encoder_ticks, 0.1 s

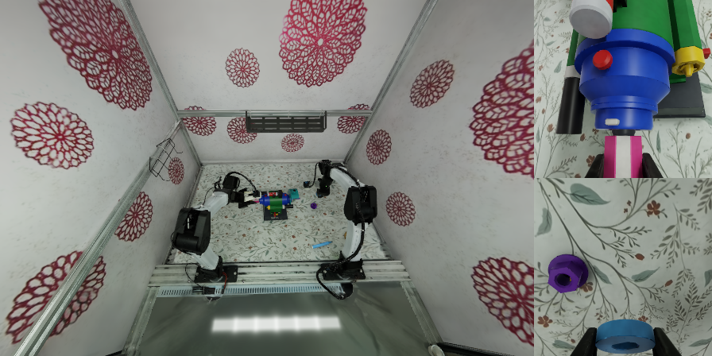R joints 4 119 98 -67 -1 -75, 412 -274 75, 8 1 -100, 98 -19 7, 39. L joints -11 95 59 -25 39 72, 346 130 111, 25 -69 -67, -95 -5 -31, 26. Camera -137 65 878, 65 -1 -76, -2 -100 0
2089,3404,3163,1290,2035,1196,39,1928,3126,2719,1762,2492,2869,26

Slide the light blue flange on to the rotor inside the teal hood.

2018,3282,2999,1470,1814,1061,0,1928,3126,2719,1762,2492,2869,0
